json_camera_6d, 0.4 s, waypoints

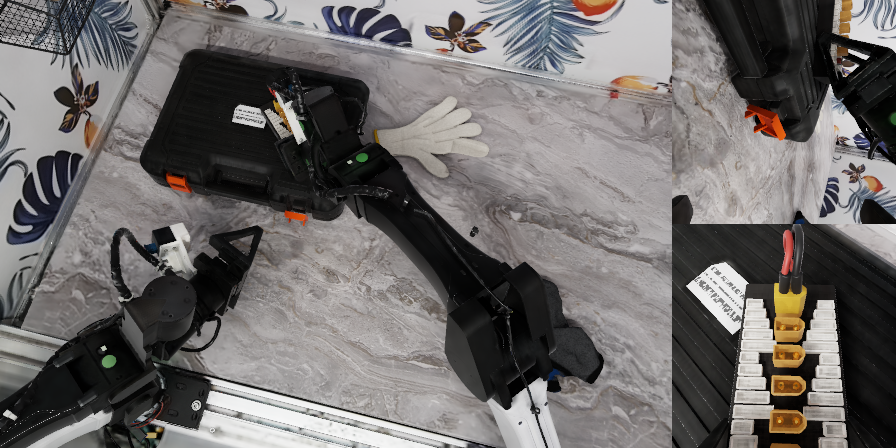R -61 -145 746, -39 -35 85, 85 -50 18, 61. L -135 41 662, 50 -57 65, 34 -56 -75, 93. Camera 752, 0 -33 -94
{"right": {"position": [-0.061, -0.145, 0.746], "rotation": [-0.368, -0.792, -0.487, 0.846, -0.503, 0.180], "gripper": 0.061}, "left": {"position": [-0.135, 0.041, 0.662], "rotation": [-0.800, -0.593, 0.086, 0.338, -0.565, -0.753], "gripper": 0.093}}

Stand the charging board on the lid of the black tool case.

{"right": {"position": [-0.060, -0.144, 0.746], "rotation": [-0.368, -0.793, -0.485, 0.850, -0.499, 0.171], "gripper": 0.076}, "left": {"position": [-0.135, 0.041, 0.662], "rotation": [-0.799, -0.596, 0.080, 0.345, -0.563, -0.751], "gripper": 0.093}}
